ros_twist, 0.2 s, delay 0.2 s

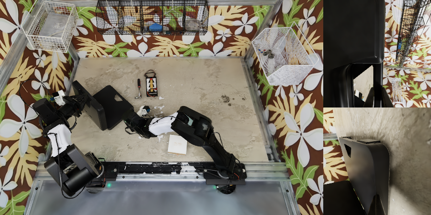R 278 189 37, 60 57 -56, -42 -38 -83, 0. L 298 350 212, 85 -48 -21, 15 -15 98, 12. Camera -170 -22 928, 49 2 -87, 1 -100 -2

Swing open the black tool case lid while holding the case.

right_twist: {linear: {x: -0.010, y: -0.007, z: 0.010}, angular: {x: -0.01, y: 0.03, z: 0.00}}
right_gripper: {position: 0.000}
left_twist: {linear: {x: 0.001, y: 0.006, z: -0.004}, angular: {x: 0.00, y: 0.00, z: 0.04}}
left_gripper: {position: 0.000}
